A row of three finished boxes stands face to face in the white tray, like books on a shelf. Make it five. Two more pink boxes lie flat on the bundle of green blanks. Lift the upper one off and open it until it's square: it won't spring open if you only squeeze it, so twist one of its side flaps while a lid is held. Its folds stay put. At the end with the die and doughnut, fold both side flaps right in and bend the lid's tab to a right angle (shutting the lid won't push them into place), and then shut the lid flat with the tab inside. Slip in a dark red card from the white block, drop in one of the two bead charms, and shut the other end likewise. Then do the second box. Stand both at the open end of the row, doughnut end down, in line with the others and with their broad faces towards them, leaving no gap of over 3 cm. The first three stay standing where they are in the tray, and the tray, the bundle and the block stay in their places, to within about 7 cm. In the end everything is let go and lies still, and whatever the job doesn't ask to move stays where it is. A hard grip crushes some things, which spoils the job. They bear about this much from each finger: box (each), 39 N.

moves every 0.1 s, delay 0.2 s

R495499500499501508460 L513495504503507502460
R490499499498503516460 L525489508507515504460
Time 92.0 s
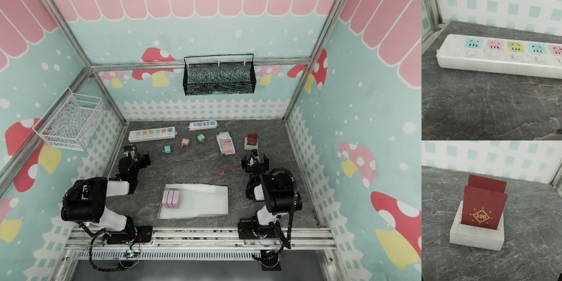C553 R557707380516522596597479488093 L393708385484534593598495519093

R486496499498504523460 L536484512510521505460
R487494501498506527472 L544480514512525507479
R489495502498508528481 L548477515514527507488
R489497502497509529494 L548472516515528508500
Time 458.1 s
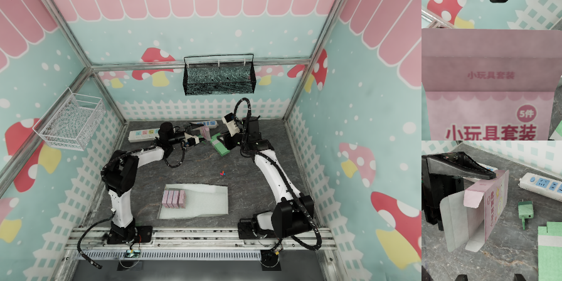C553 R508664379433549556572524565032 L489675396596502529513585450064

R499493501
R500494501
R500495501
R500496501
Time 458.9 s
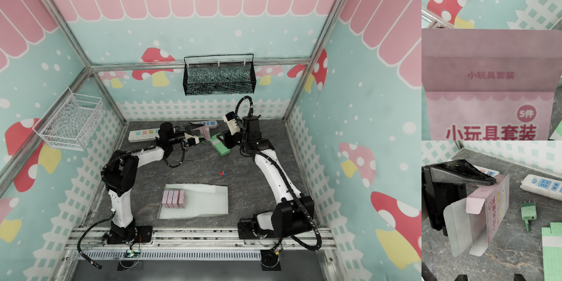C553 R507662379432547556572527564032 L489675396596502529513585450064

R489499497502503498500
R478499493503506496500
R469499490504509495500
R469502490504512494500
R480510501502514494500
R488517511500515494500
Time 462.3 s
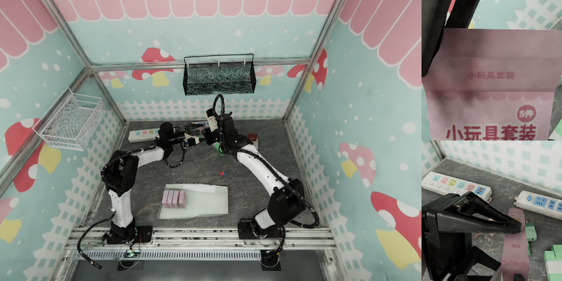C553 R490661386444548567581517556031 L489675396596502529513585449064

R505507484
R504511485
R503511489
R501505494
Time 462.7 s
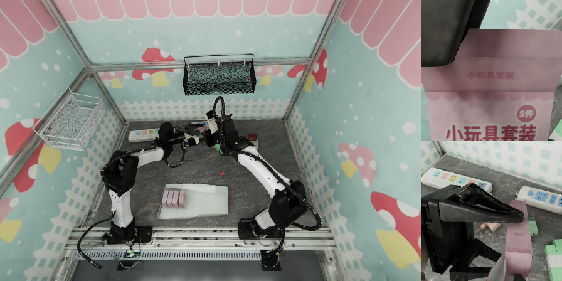C553 R490663383444550566581517556031 L489675396596502529513585449064

R499500500503499502500
R498495503504499503500
R497495504504499503500
R496498506503499502500
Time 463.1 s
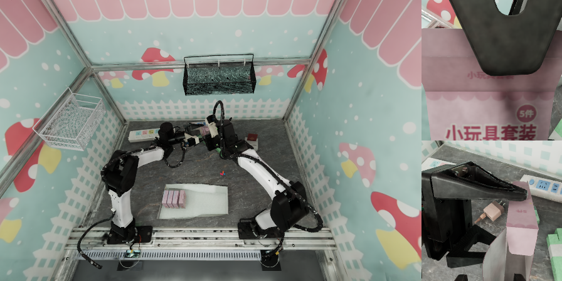C553 R491667381445552565581517555031 L489675396596502529513585449064

R496501508503499502500
R496502508
R497500507
R497498504503499502500
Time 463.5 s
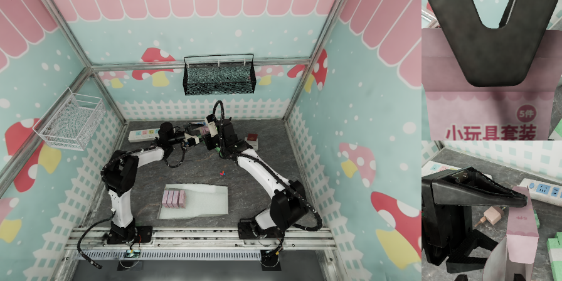C553 R490667382444551566581517556031 L489675396596502529513585449064

R498497503503499502500
R498497503
R499498503
R499500502
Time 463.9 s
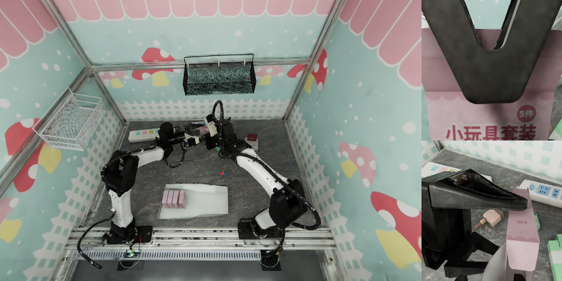C553 R489667383444550566581517556031 L489675396596502529513585449064

R498502500
R499503499
R500503499
R500502499
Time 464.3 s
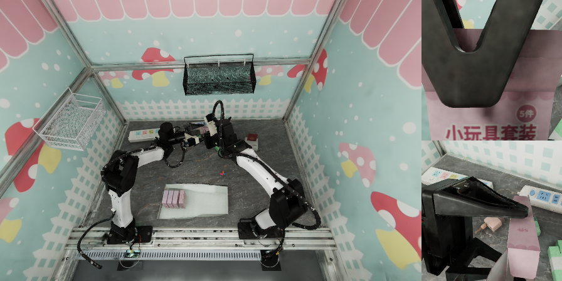C553 R489666384443548567581517556031 L489675396596502529513585449064

R500502500
hold
hold
hold
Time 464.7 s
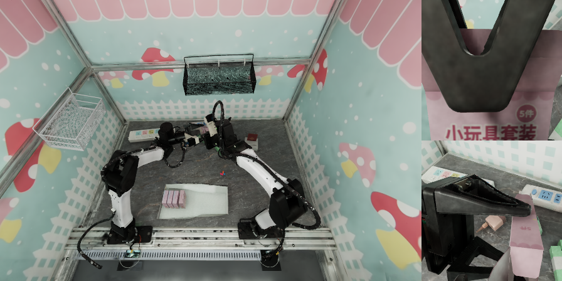C553 R489667384443548566580518557031 L489675396596502529513585449064

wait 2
R501497500
R501493500501501500500
R501489501502501501500
R501486501
R500482501503501502500
R500479501504501502500
R500479501504501502500
R500479501504501502500
R500480501504501502500
R501481501504501502500
R501484500503500502500
R501486500503500501500
R501488500
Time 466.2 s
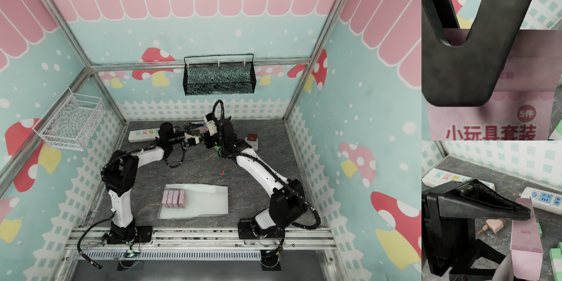C553 R488665384442547567580518557031 L489675396595502530514585450064

R501490500
R501494499
R501498499
hold
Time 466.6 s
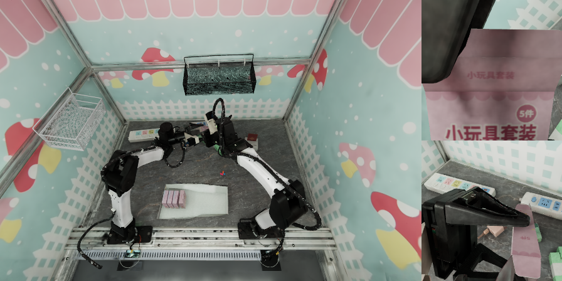C553 R488661384442545568580517557031 L489675396595502530514585450064

R500503501
R499503501
R499503501
R500503501
R500503501
R500503501
R500503501
R500503501
R500503501
R500503501
R500503501
R500503501
R500503500
R500503500
R502506498498500500500
R504509496497500499500
R504509496
R505511494497501499500
R506513492496500498500
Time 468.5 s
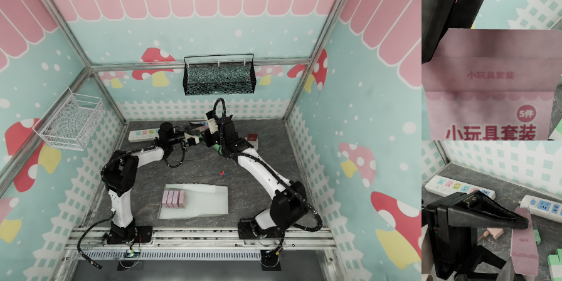C553 R489661384442544568580517557031 L489675396595503530514585450064

R506513490496500498500
R507511489497500499500
R507511488497500498500
R508510487497500499500
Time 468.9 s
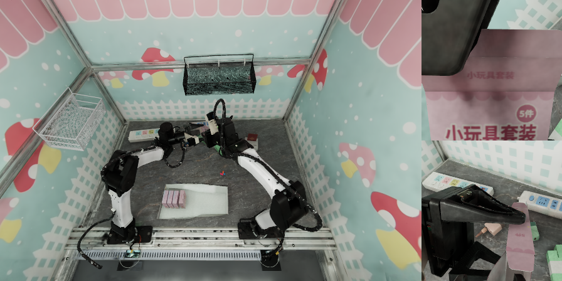C553 R490664384443546568581517557031 L489675396595503530513585449064

R506505490
R505504491
R503503492
R503503492
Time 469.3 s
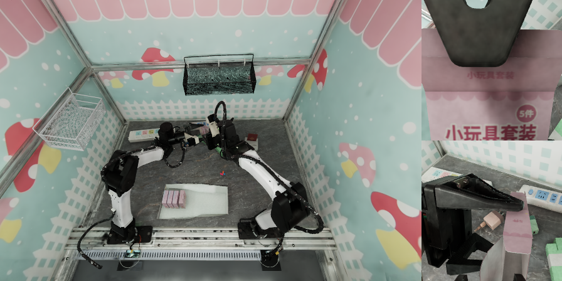C553 R491665382443547567581517556031 L489675396595503530513585449064

R503503492
R502503493
R501503495
R500505496
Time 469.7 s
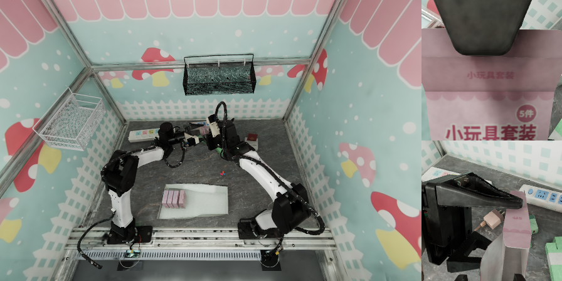C553 R491665382443547567581517556031 L489675396595503530513585449064

R500504497
R500502498
hold
hold
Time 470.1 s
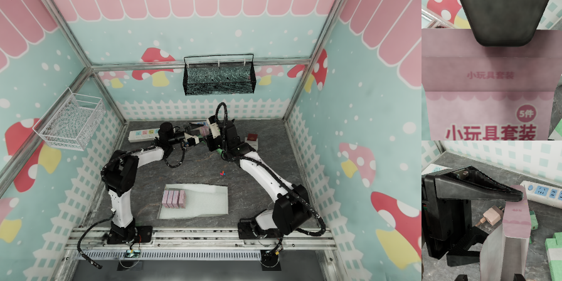C553 R492666381444549567581517556031 L489675396595502530513585449064

R499498500
R499498500
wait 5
R499499500500500500474
R499499500500500500474
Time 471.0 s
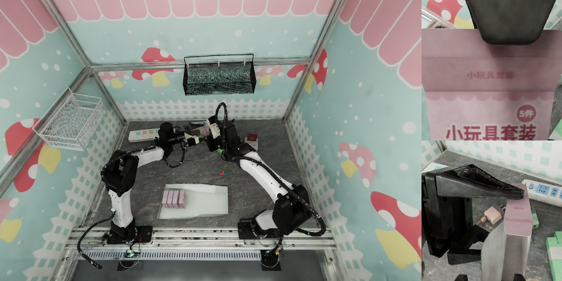C553 R492666380443549566581517556031 L489675396595502530513585449064

R499499500500500500488
R501499502
R501499502
R501499501
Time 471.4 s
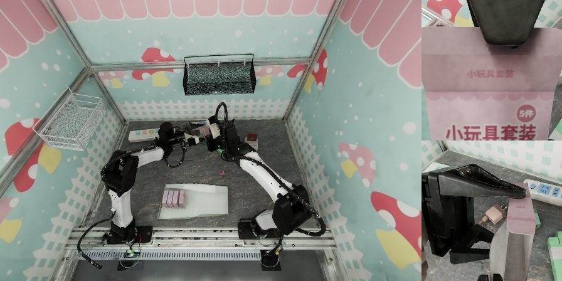C553 R492666380443549566580518557003 L489675396595503530514585450064

R499499501499495503500
R498499500498489506500
R497499500498484509500
R494499500498480510500
R490501500498478511500
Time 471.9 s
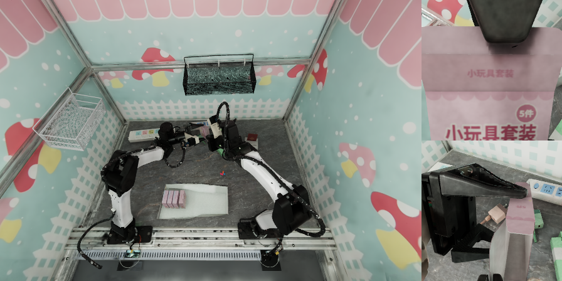C553 R492666380439548563578521559003 L489675396595502530514585450064

R488501501498477512500
R486501501498476512500
R486501500498475513500
R486501500498475513500 L501500498
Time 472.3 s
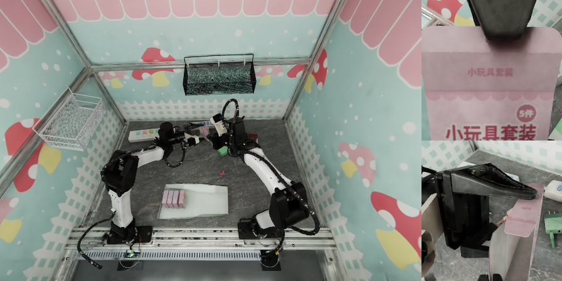C553 R492666381423543548562532571003 L489675396595503531514585449064

R488502500498475513500 L502500497
R491501500499482509500 L502499497
R494500500500488506500 L502499497
R497499499501494503500 L502500497
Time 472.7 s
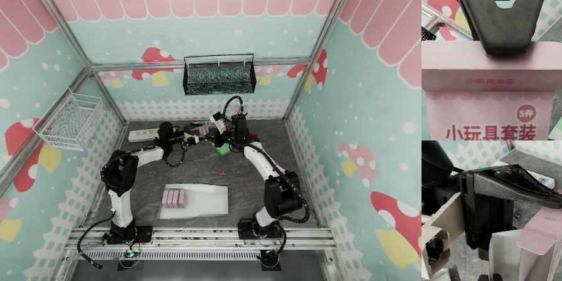C553 R490667381412535531544541580003 L488675397595503531514585449064

R498499500501495502500 L502500498
R498500501501496502500 L501501498
R498501501501497502500 L501502499
R498501501 L501503499
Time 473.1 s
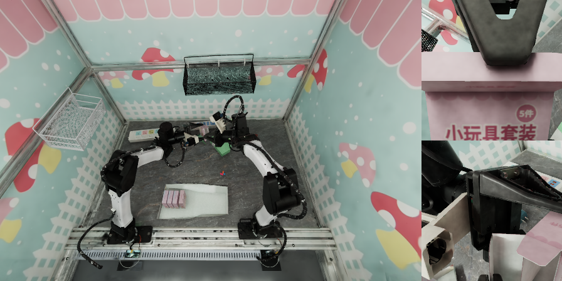C553 R489666381409533527539541582003 L489674396595502530514586450064

L500503499
R499501501 L500503499
L500503499
L500503499
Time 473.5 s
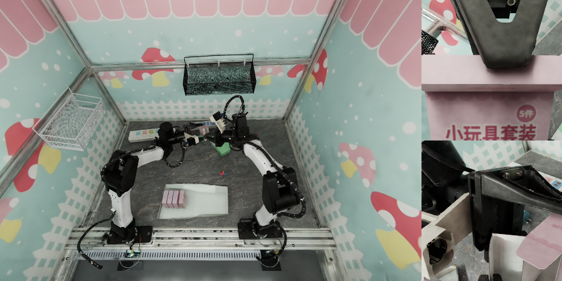C553 R489666381408531525537542583003 L489674396595502530514586450064

L500503499
L500503499
L500503499
L501503499
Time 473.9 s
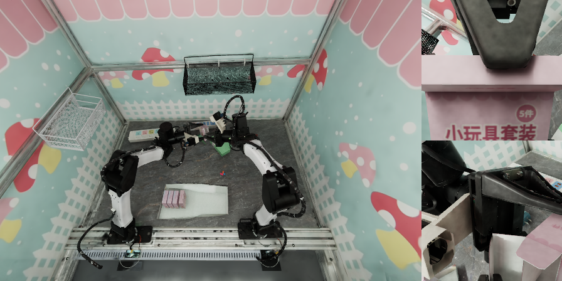C553 R489667381408531525536542583003 L489674396595502531514586450064

L500502499
L501502499
L500502499
L501502499
L500502499
L500502499
L500502499
L500502499
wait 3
R500500501500500500521
R500500501500500500521
R500501499498500499513 L500498501
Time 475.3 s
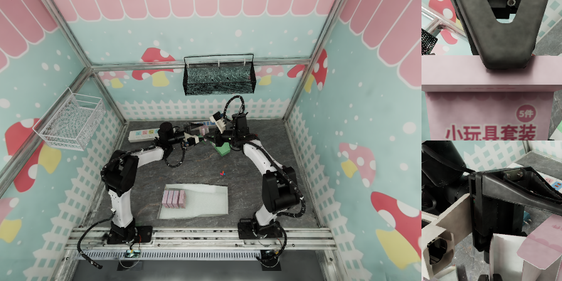C553 R489666381408530525536541584007 L489675396595502530514585450064

R500503498497500499500 L498494505502498499500
R500504497496500499500 L498493505503498498500
R501504498496500499500 L498493505503498498500
R500503497496500499500 L498493505503498498500
R500502496497500499500 L498493505503498498500
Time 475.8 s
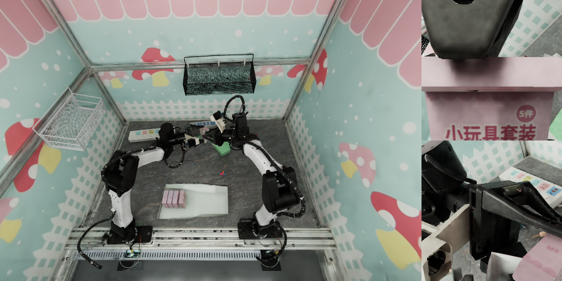C553 R489666382408530526537539584023 L489677395596504529512584448064

R499501496 L498494504502498499500
R499500495 L498494504
R503499494 L498495504
R507497493 L499496503
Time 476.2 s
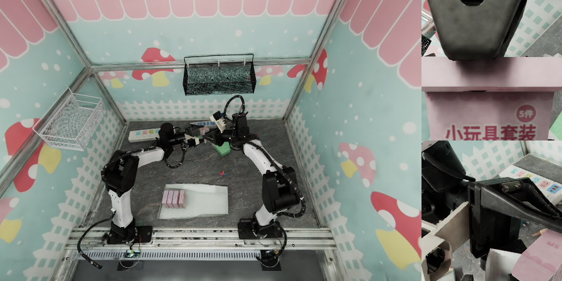C553 R489666382408530526537540584023 L489676395596503529513585449064

R509496493 L499496503
R509494492 L499496502
R510491492 L499499502
R511488491502498502500
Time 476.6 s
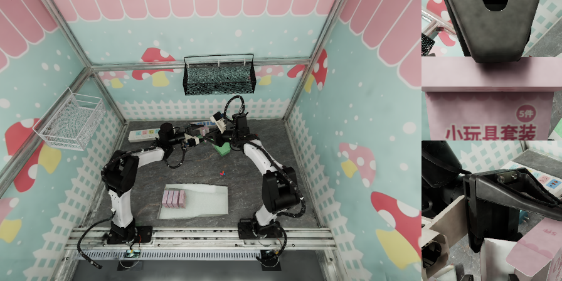C553 R490668382409533526538543582023 L489675395596502530514586450064

R511486490502497502500
R510486491503497502500
R505486490502497502500 L500502500
R501485490503496503500 L500503500
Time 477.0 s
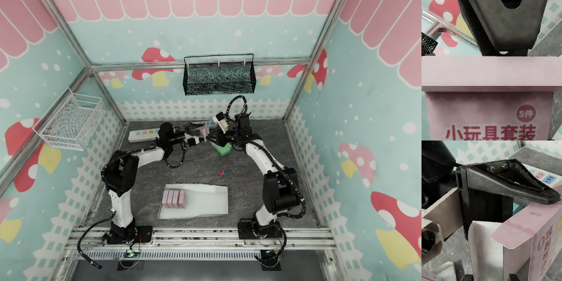C553 R493668382410534526540543581024 L489674396595501530514586451064

R500484490503496503500 L500503500
R500483490504497503500
R500483491504497503500
R500485492504497503500
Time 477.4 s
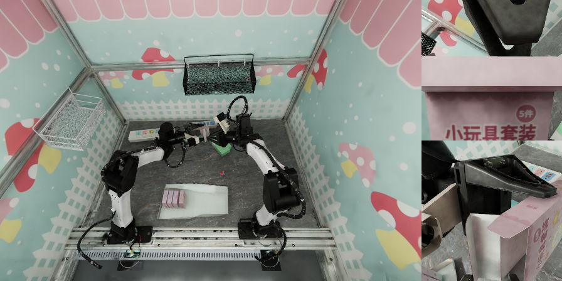C553 R494669381410534526540544581024 L489675396595502530514585450064

R500492496502498502500
hold
hold
hold
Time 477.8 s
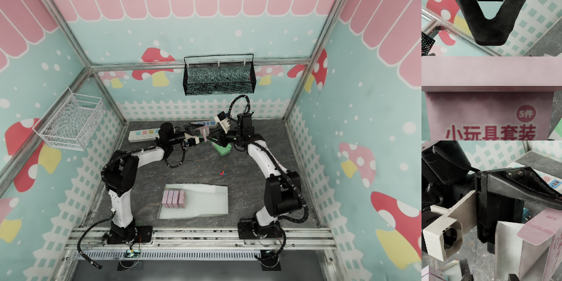C553 R494664379408531525536542583024 L489675396595503530513585449064

hold
hold
hold
hold
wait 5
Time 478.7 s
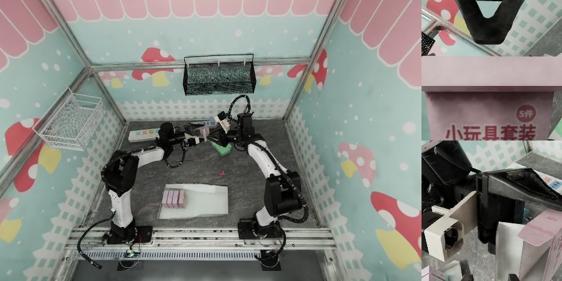C553 R494664379408530525536541584024 L489675396595503530514585449064

R500502501
R500502501
R500502501
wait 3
R515502498501504498500
R530503496504507496500
R533503494504508496500
R529510491506511493500 L502503500494497496500
R522518492508514491500 L504507500488494492500
R521525496510518489500 L505511499483491489500
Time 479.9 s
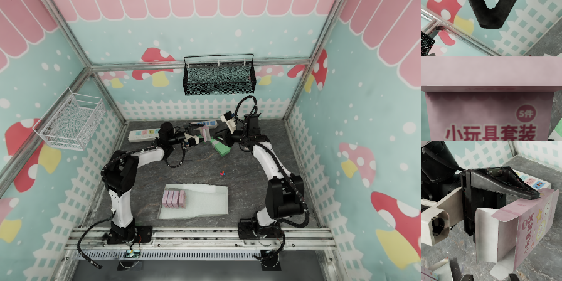C553 R502664380411531532543538582024 L489675396595502530514585449064

R524525502512520489500 L507519497479490489500
R525521507515522489500 L508522497477489488500
R526518508516523489500 L507522499477488488500
R526516509517523489500 L506523500477487487500
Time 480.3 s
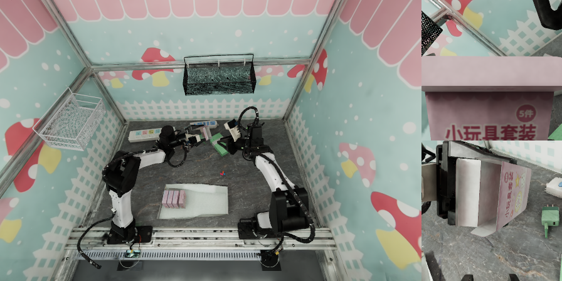C553 R508673378420537547558528577024 L491675395593499537525575439064

R526514509517523489500 L505524501477488488500
R519506508514517492500 L503522501483491491500
R517504507513515492500 L502523502484491492500
R516502507513514493500 L502525502485492493500
